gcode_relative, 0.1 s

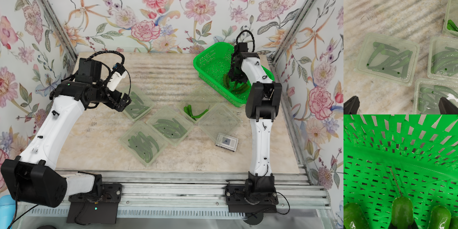R 575 -337 29, 32 -22 -92, -55 -84 1, 11. L 318 211 230, 51 -33 -80, -55 -84 -1, 90. Camera -148 13 885, 51 0 -86, 1 -100 1

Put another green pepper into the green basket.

T1 G91 G1 X0.0 Y0.0 Z0.0 A0.0 B0.0 C0.0 S12.4
T2 G91 G1 X0.0 Y0.0 Z0.0 A0.0 B0.0 C0.0 S89.9
